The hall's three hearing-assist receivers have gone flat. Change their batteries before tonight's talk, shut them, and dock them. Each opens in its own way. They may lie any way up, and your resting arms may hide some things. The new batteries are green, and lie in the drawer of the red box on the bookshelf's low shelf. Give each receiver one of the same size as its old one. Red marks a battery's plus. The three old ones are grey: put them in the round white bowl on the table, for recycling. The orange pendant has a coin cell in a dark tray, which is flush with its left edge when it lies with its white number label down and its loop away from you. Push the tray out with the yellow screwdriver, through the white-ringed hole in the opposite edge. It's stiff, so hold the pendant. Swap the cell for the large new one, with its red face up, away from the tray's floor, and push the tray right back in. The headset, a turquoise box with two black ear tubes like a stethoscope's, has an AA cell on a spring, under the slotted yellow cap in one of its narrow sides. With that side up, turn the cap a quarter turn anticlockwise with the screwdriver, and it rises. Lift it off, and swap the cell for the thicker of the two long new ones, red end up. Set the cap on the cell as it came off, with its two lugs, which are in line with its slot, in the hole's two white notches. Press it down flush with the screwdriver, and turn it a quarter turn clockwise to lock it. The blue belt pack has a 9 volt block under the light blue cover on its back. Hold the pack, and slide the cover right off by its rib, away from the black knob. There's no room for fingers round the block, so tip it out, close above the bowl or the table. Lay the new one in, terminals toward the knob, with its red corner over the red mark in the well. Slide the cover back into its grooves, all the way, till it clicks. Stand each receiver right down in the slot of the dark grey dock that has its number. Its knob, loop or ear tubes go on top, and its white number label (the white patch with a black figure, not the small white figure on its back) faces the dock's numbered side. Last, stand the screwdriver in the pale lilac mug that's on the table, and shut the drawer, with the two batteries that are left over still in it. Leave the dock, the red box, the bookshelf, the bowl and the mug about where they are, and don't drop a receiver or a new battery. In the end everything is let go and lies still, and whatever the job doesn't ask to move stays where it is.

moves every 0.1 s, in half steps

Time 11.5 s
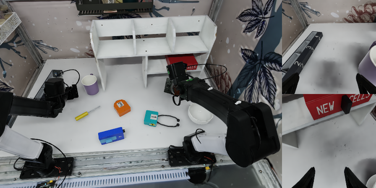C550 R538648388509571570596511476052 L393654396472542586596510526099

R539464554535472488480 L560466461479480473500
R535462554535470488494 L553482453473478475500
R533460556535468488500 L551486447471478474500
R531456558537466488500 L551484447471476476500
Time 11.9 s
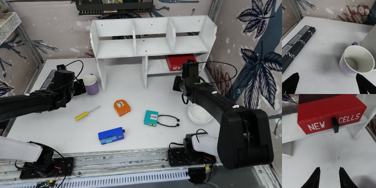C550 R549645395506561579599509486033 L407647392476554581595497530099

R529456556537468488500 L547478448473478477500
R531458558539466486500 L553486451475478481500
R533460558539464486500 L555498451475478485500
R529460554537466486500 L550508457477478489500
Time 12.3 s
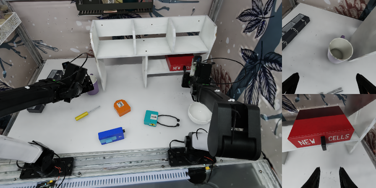C550 R557643402502550586600506495033 L418643388480563575593489535099

R506462538529472490500 L548524463478480495500
R487466523523478491500 L548532469480480499500
R479470513516484495500 L552532473482482501500
R487480509512490497500 L557530477484482503500
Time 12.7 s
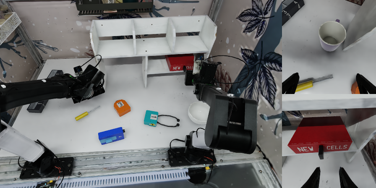C550 R560640406496543590600502503033 L430649384479573565591490540099

R490486505508492496500 L557528481486482503500
R492488506508494496500 L555526481488482503500
R494494504506496498500 L555528481488484503500
R496498502 L555528479486484505500
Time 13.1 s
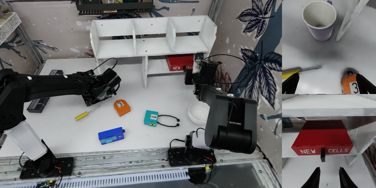C550 R559638406494539592600501506033 L443654382478578558589492545099

L555528479486486505500
L559530479486486505500
L557534475484488505500
L554534473482488505500
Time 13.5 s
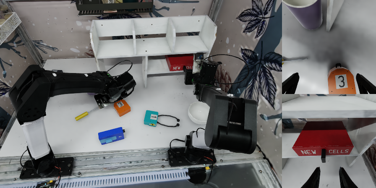C550 R559638407494538592600501506033 L457660381476582553587494550099

R498504498 L531526476484490505500
L521520475486492505500
L517518477486494507500
L521518479488494507500
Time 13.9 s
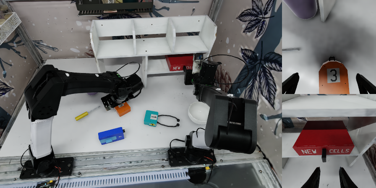C550 R558638406494538592600501507033 L464663380476584548585495553099

L519518479488496507500
L511516479489496509500
L505512480489496509500
L505510482489498509500
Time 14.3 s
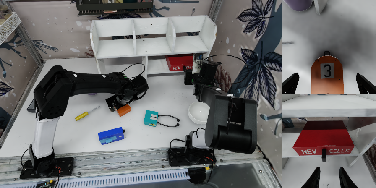C550 R558638406494538592600501507033 L468665379475586546584496554099

L503510482489498509500
L503510482489498509500
L501510482491498510500
L497508482491498510500
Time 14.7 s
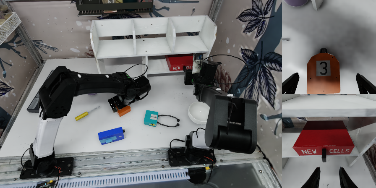C550 R558638406494538592600501507033 L470666379475587544584496555099

L491506483493500510500
L489504485493500510500
L487504485493500510500
L487504485493500510500
L487504485493500510500
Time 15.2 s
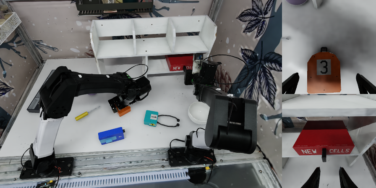C550 R558638406493539592600501507033 L470667378475587543584498555099

L489502487495500510500
L492502492496500506500
L496500496
hold
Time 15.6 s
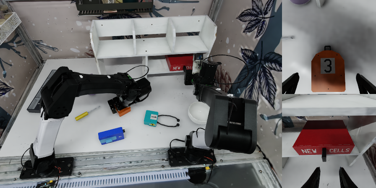C550 R558638406493539592600501507033 L469667376472587541584501555099

hold
hold
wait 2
R485504511500496500500 L496508506502498500500
R473510521498492500500 L493514510
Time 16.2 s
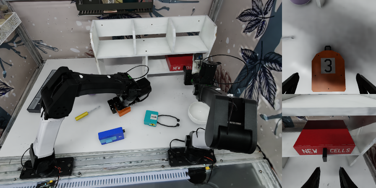C550 R557639407492540592600501508033 L469667376472587541584502555099

R475510519498494500500 L493514510
R488504527 L493520510
R500492534506500500500 L489524511
R504490540508502500500 L485530515
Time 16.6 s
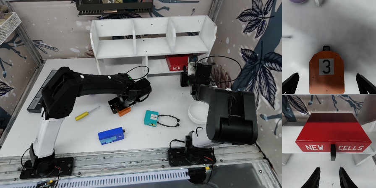C550 R554644408489544589599502511033 L470669377472587541584501555099

R504482542510502501500 L483534517
R502472542514502499500 L483532517
R504466536514502499500 L487524511
R504468534514502499500 L489522509
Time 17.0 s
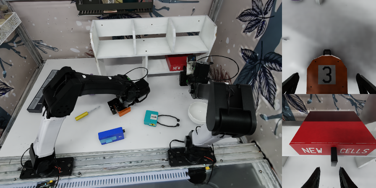C550 R553646411489544589599502511033 L468672378472587541583501556099

R504472534512502501500 L489522509
R502476536512502501500 L485526511
R502478536510502501500 L483528513
R502474530510502501500 L485522511
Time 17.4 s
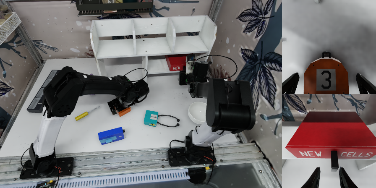C550 R553647413489544589599502511033 L468674380472587541583500556099

R505470526512502501500 L488516507
R505470522512502501500 L492512504
R505472520510502501500 L490510503
R505474520510502501500 L490510501
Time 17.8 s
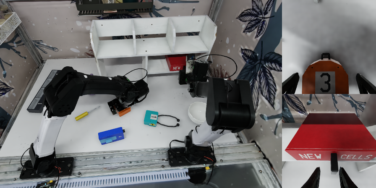C550 R553646414490543590599502511033 L468675380472587541583500556099

R505474520508502500500 L490510501
R503478516508500500500 L490508503
R503486510 L494502504
R502494504 L498500504
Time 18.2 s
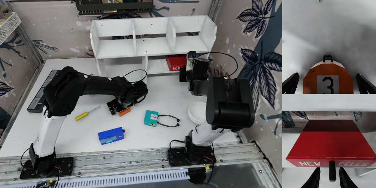C550 R554643416490540591599501511033 L466676380472587541583501555099

hold
hold
hold
hold
R502502500500502500468 L500498500502500500460
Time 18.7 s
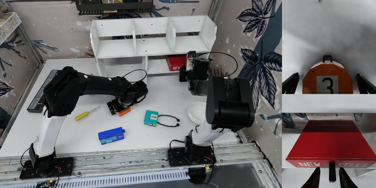C550 R554643416490539591599501511033 L466676380472587541583501555099

R500502500500500500468 L500498500502498500460
R498502500500500500487 L500498500502500500460
R494502500500498498491 L498498500502500500460
R494502500500498500491 L498498500502500500460
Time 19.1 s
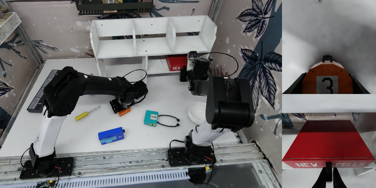C550 R555643416492539592600501509010 L466676380472587541583501555070

R494502500500498500491 L500498500502500500460
R496502500
R496502500
R500502470
R505502442
R509502416 L498484500
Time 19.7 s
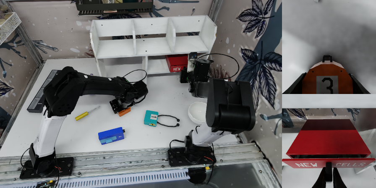C550 R555643414492539592600501509010 L466676380472587541583501555070

R507502404 L498468500
R505502412 L498456500
R502502424 L498448500
R503502436 L500442500
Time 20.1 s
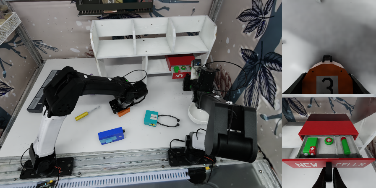C550 R556643401492539592600501508010 L465676380471587540583503555070

R500502456 L506442504
R500502464 L512442509504500494490
R500502468 L513446511506500492490
R500502466 L513450511506500492490
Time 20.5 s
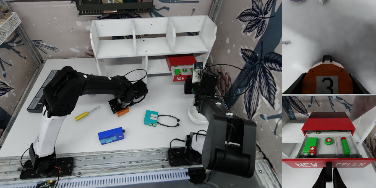C550 R556642396492540591600502508010 L465675379469587539583505555070

R500502466 L511452511506500492490
R500502470 L511452511506500492490
R500502472 L512456509506500492490
R500502472 L510470507504500494490
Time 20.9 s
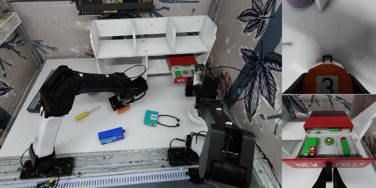C550 R557642392492540591600502509010 L466669380472587541583501555070

R499504474 L502490502
R499504480 L498506500
R499502486 L498510498
R497502490 L498510498
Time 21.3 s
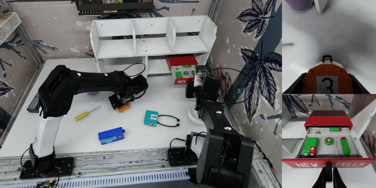C550 R557642390491540591600502509010 L466668380472587542583500555070

R497502490 L498508498
R497502490 L498508500
R499502490 L498508500
R496502492 L498508498
R496502496 L498508498
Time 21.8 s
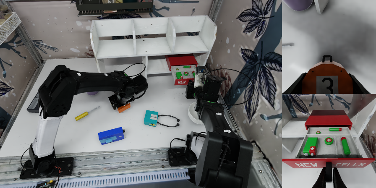C550 R557642389491539591600502509010 L466668380472587542583500555070

R496502498 L498508498
L498508500
R496502500 L498508498
L498508500
L500508500
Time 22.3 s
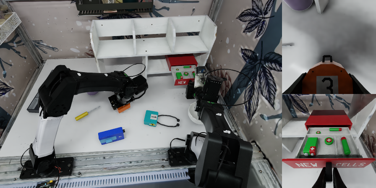C550 R557642389491539592600502509010 L466668380472587542583500555070

L500506500
L500506500
L500506500
L500504500
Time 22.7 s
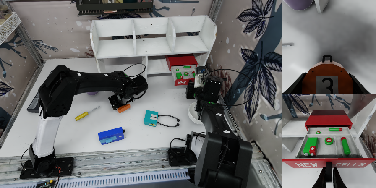C550 R557643389491539592600501509010 L466668380472587542583500555070

hold
hold
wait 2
R500502500500500500525 L502482494493496488490
R500502500498500500525 L505464488485494473490
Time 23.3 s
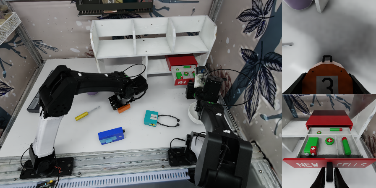C550 R557642389490539592600502510014 L466669380472587541583501555070

R502502500498502500520 L507446484478492459490
R510504499498508498500 L509424480475490449490
R515474477498508498500 L511410477473490444490
R516444455498508498500 L516410469473492442490
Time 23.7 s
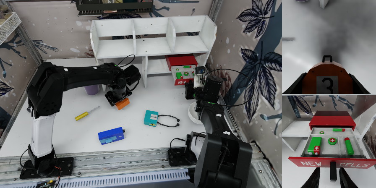C550 R556641387488538592599502512033 L466662380488595530578490561070

R508442456500504500500 L520418463469494444490
R498458472500496502500 L522420463469494442490
R471482474500482506540 L524416463469494440490
R455490472504472508540 L526410465471492438490
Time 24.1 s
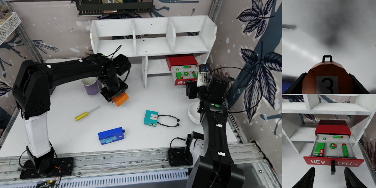C550 R555632383485533593599501516062 L466654377509598517572482567070

R446470467514464507540 L528404465471492438490
R438460467520460507524 L530402464471494436490
R434466466520456509514 L530400464471494436490
R432474466518456509500 L532396466474494434490
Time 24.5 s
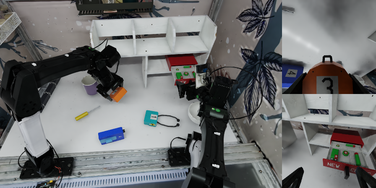C550 R546625378466521591594499535095 L466646375530595505562476575070

R430470466520456509500 L532392464474494432490
R426460466524456507500 L532390464474494432490
R418462469524458507500 L532394462474494434490
R409466471524458507500 L530398460473496436490
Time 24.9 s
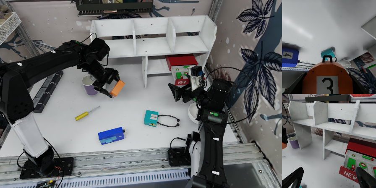C550 R534621373444510583583495556095 L467636373551586498551472582070

R431474478518470507500 L528414463479498447490
R437476485516478507500 L528414467481498447490
R435476488518482507500 L528410469483498445490
R430480490516484507500 L525408473485498445490
